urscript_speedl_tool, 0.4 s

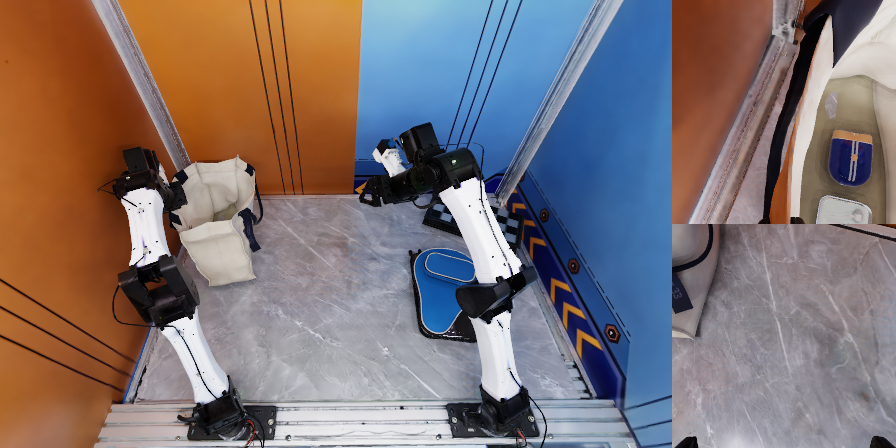R 94 555 568, -54 74 41, 81 32 49, 79. L -471 643 638, -20 79 58, 92 -5 39, 6. Camera 879, -1 76 65, 100 1 0

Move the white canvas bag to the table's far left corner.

speedl(in_tool([0.000, 0.000, 0.000, 0.00, 0.00, 0.00]), a=5) # right
rq_move(43) # right
speedl(in_tool([-0.005, -0.011, 0.022, -0.01, -0.01, 0.02]), a=5) # left
rq_move(255) # left
